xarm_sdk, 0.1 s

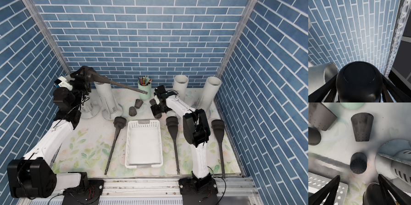R 450 -113 85, 31 13 -94, 37 -93 -1, 85. L 442 285 413, 98 -11 19, -21 -16 97, 86. Camera -128 -57 881, 64 -2 -77, -1 -100 1
right.set_servo_cartesian([450.4, -112.7, 85.2, -179.6, -19.9, 21.8])
right.set_gripper_position(786)
left.set_servo_cartesian([442.4, 285.1, 412.7, 78.7, -10.2, 85.8])
left.set_gripper_position(793)

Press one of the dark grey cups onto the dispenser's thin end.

right.set_servo_cartesian([457.5, -108.7, 65.6, -179.6, -19.8, 22.1])
right.set_gripper_position(792)
left.set_servo_cartesian([442.4, 285.1, 412.9, 78.7, -10.2, 85.8])
left.set_gripper_position(420)
